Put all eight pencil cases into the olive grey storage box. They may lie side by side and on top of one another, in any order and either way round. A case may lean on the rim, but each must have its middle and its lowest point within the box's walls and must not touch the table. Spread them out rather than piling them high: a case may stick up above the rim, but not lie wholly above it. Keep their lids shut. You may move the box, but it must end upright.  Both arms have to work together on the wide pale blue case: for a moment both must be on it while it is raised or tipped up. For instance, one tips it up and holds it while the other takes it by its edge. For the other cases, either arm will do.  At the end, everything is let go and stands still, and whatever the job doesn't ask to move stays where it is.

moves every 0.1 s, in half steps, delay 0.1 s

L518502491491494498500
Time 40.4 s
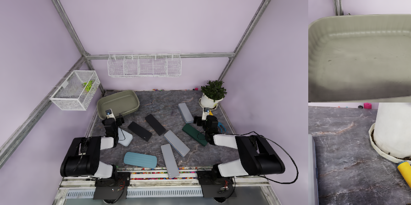C551 R590683368513542590599491490089 L417679365469531590595498533089

L537504484484488494500
L559502473475478490500
L562494470472468487500
L559498462467458484500
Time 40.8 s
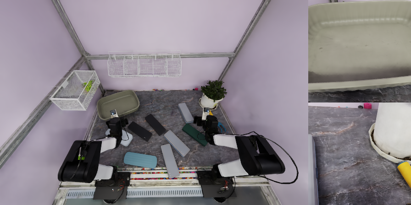C551 R590683368513542590599491490089 L431679363469542585594498535089

L550510452461452483500
L544522439457450484500
L543524433455448485500
L544528429455450485500
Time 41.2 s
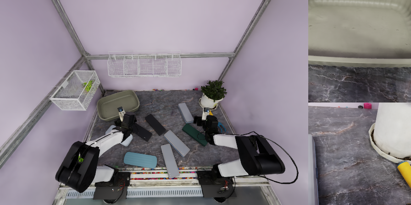C551 R590683368513542590599491490089 L445679359463560570587495550089

L543528427455450485500
L543524425457450484500
L545518427461452483500
L524512438470462489500
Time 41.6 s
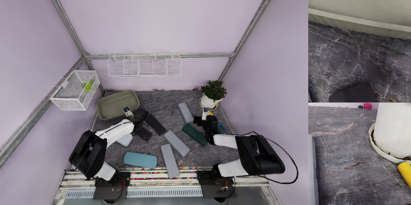C551 R590683368513542590599491490089 L455682354459575553577497564089

L522510441472466488500
L521508445474470488500
L530506455476472487500
L523504461480478493500
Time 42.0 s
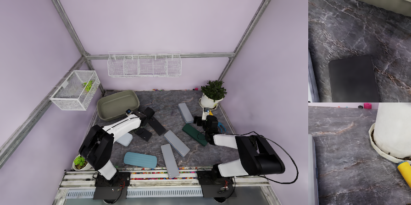C551 R590683368513542590599491490089 L461683349460583540567497574089

L518502465482482494500
L513500468484484496500
L511500470486486495500
L512498474487486497500
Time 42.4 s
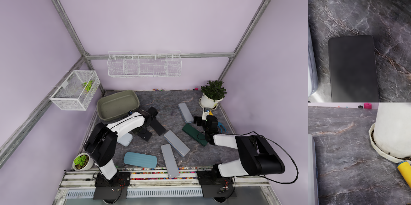C551 R590683368513542590599491490089 L466684345463587532562497579089

L509500477487488497500
L509498479487488499500
L509498477487490499500
L507498480490492501500
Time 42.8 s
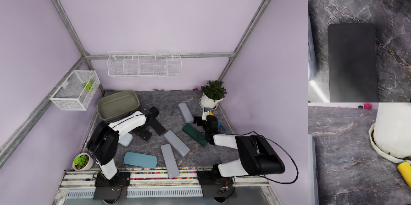C551 R590683368513542590599491490089 L469685344465590528558497581089

L501498481490494502500
L496496483493494504500
L493496487493496506500
L493494487493496506500
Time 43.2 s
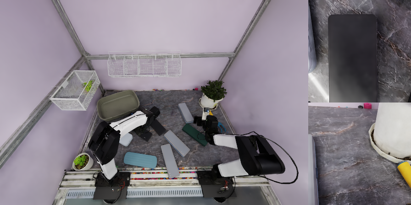C551 R590683368513542590599491490089 L470685343466591526557498582089

L491494490493498506500
L491494490493498506500
L491496490495498505500
L492498492497498505500
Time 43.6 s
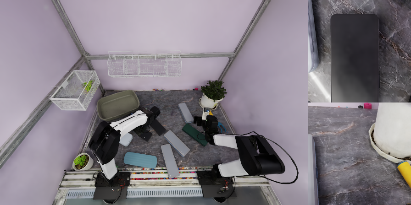C551 R590683368513542590599491490089 L469684342465591524556500583089

L495500495
hold
hold
hold
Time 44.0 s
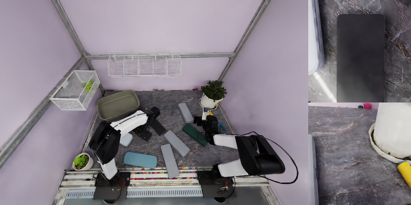C551 R590683368513542590599491490089 L469684341464591522556502583089

hold
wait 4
L500522502
L502546500
L501568496
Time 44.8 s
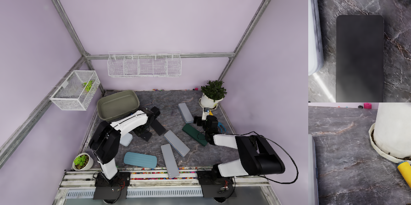C551 R590683368513542590599491490089 L469686342464590524556500583089

L498582492
L499574496
L502562501
L503548503
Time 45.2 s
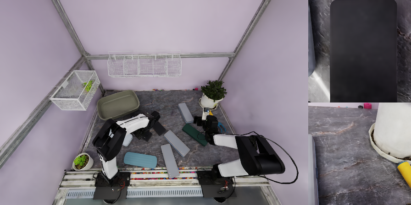C551 R590683368513542590599491490089 L469697341463590522556503583089

L500540502
L498534499
L495532497
L495524495498500500460
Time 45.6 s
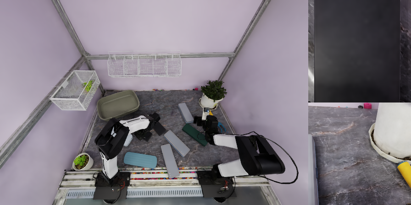C551 R590683368513542590599491490089 L470701342464590524556500583080

L494518493498500500460
L494512493498500500460
L494512491498500500460
L494512491498500500460
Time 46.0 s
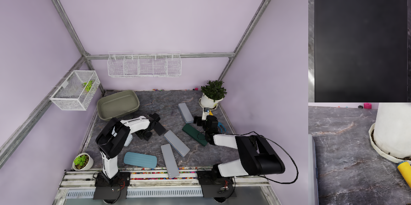C551 R590683368513542590599491490089 L470702342464590524556500583068

L494512491498500500460
R479500497496496501500 L494490491
R457500494490490502500 L494466491
R436500491484486502500 L494438491496502501490
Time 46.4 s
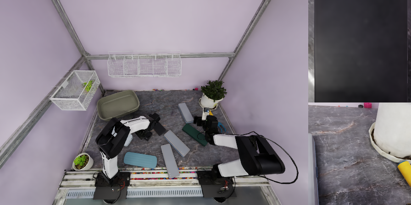C551 R586685367510546588599491494089 L469701341463590523556501583068

R420492493484482504500 L494410493498506500490
R420486495484484504500 L500390500501508498490
R421492491480486503500 L497380505503512497490
R420496487478486502500 L489384505500516500490
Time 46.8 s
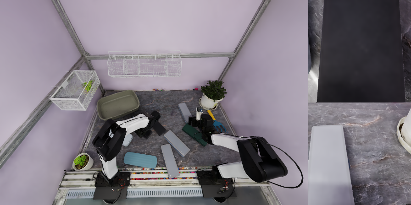C551 R574684366500552586599492505089 L470690342465590525558500582068

R416498486476486502500 L483390504496518501490
R446498489482492501500 L484418500496514501490
R448498489482492501500 L467432517496514501490
R441502486479490499500 L453440533496516501490
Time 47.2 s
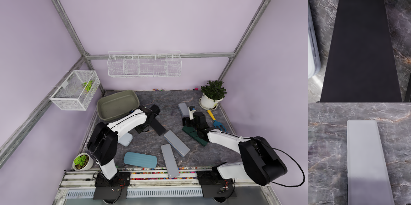C551 R563684364492560580599493515089 L469679344466590527563501577068

R418500486477484500500 L442434550500518500490
R440500490483490498500 L463442540501514498490
R443510488479490497500 L463452542503518495490
R440514484476488496500 L461462549503520495490
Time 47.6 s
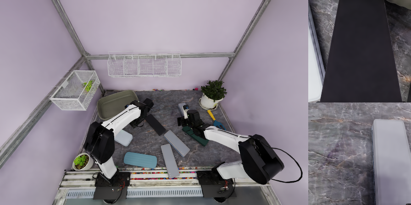C551 R550683363486567573597494525089 L460675351466590525568505573068

R420508485474484496500 L449464567505522495490
R437504487481488499500 L458462564509516494490
R436506485481488497500 L462466569509518496490
R435510481478486495500 L463474575509520496490
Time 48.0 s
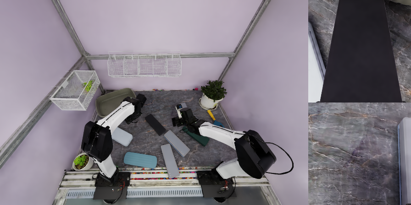C551 R541683362481572567594495533089 L452673357468591526571506570068

R417508482474482494500 L454480586507522496490
R434506484480486495500 L463482573509518496490
R437508481478486495500 L463480575509518496490
R436512477477484491500 L462480578509520496490
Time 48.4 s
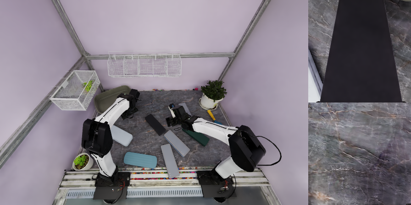C551 R529683361477578558591495542089 L444673365470591527576506565068

R420510479475482490500 L453478590511522495490
R435508481480484493500 L459480576511518495490
R439508478479484491500 L459476583516518496490
R440512474477484489500 L459468597520520497490
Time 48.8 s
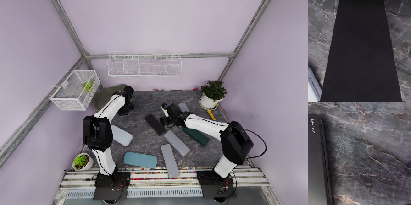C551 R518683360475583549587497550089 L437675371473594523580508559068

R424510476474480488500 L446464615524520496490
R440510476479484489500 L450460612529514499490
R452512473481484488500 L440468629535514501490
R464516472482486486500 L432478645542512504490
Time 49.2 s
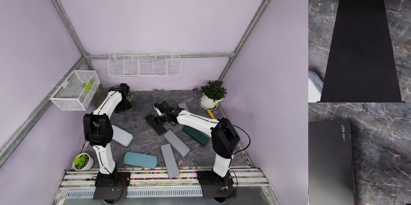C551 R507683359473588540582499557089 L434674372480597516586510550068

R474514480485490489500 L437482644544508503490
R485512481490492492500 L445486642549502506490
R500512484492496494500 L450490638552500510490
R501508489495496495500 L452492638554498511490
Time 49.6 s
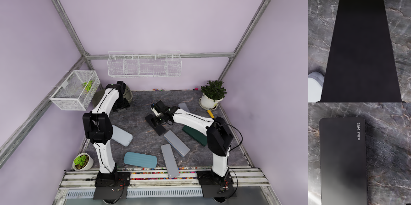C551 R503684357475590536580499560089 L432672373484598513588508547068

R500506492495498495500 L452492638554498511490
R498506492495498495500 L452492638554498511490
R497504495 L452492638554498511490
R497504497 L452492638554498511490
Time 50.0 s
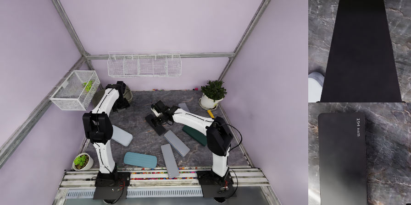C551 R504684357476591534580499560089 L432672373484598513588508547068

R499504496 L452492638554498511490
L452492638554498511490
L452492638554498511490
L452492638554498511490
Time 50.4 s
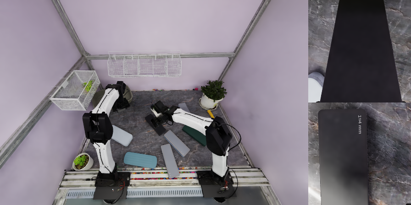C551 R504684356477591533580498560089 L432672373484598513588508547068

L452492638554498511490
R500500500 L500500500500500500490
hold
L499500502
L497500505
L506494492504500501490
L514488480507500502490
L524478465516502506490
L532466455522502507490
L534450454533502508490
L530436470544502510490
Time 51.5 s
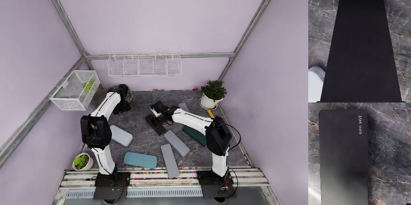C551 R504684356477591533580498560089 L437673364480597516589511545068

L516426496557500512490
L506424515564500515490
L489428538566498514490
L479434555564498515490
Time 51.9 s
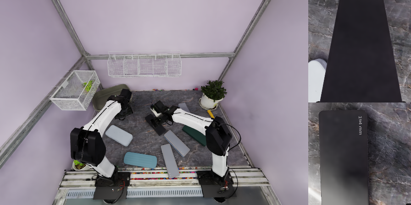C551 R504684356476591533580498560089 L439667360474589536589509544068

L462442580559498512490
L454446596554500511490
L459450583543500508490
L456458586534502506490
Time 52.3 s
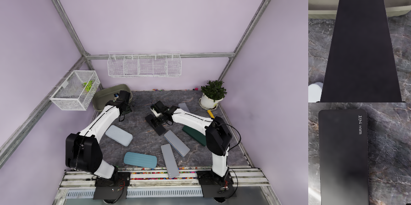C551 R504685356477591533580498560089 L433663370468578554589504546068

L456472587524504504490
L448482596519504503490
L449482602519504501490
L454476604522506498490
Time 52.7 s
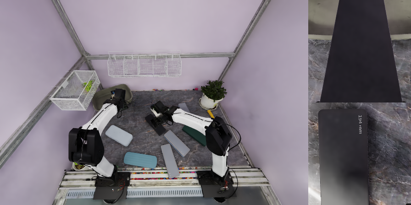C551 R504685356477591533580498560089 L424667379465577553588507548068

L457474606522508497490
L471472588522508497490
L468476586520508497490
L466480587520508497490
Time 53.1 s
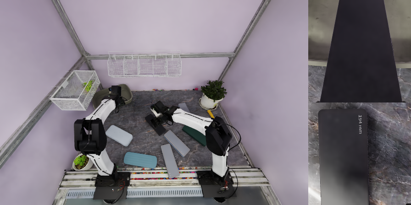C551 R504685356477591533580498560089 L419670388465577554588506547068

L457484600520506497490
L465480583518506498490
L466482579518506498490
L472478575518506498490
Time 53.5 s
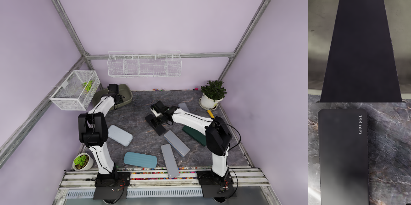C551 R504685356477591533580498560089 L412675398466577554588505547068

L469476580520506499490
L469478574518506499490
L479474555518506498490
L482468552518506498490
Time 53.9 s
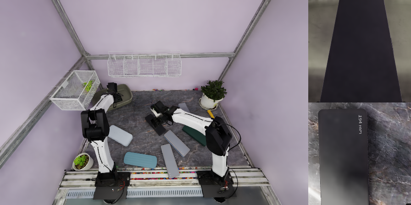C551 R504685356477591533580498560089 L408678404467577555588505547068

L484466550518506499490
L482466552518504499490
L483470548516504500490
L485472545516504498490
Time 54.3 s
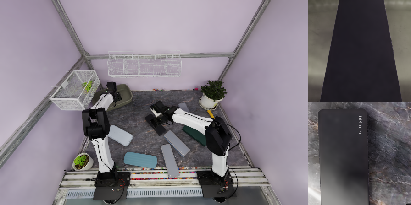C551 R504685356477591533580498560089 L406679407467576556588505547068

L484470543516504498490
L484470541516504498490
L485470537514504499490
L487470532514504499490
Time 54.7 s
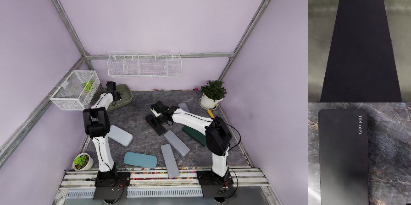C551 R504685356477591533580498560089 L405679410467576556588504547068

L493468529514504499490
L494468526514504499490
L494468526514504499490
L494468526514504499490
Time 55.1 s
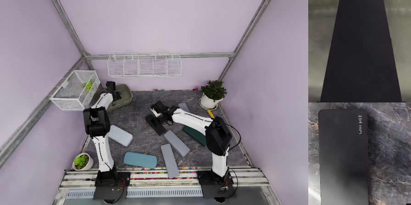C551 R504685356477591533580498560089 L405679411467576557588504547068

L493470522512504499490
L496478517510502499490
L499486513506502500490
L501494506
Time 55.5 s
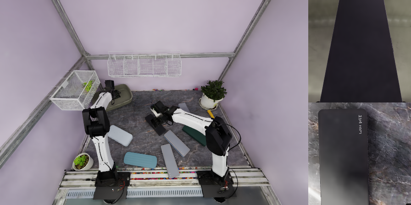C551 R504685356477591533580498560089 L404676413468573561589501546068

L501498504
hold
hold
hold
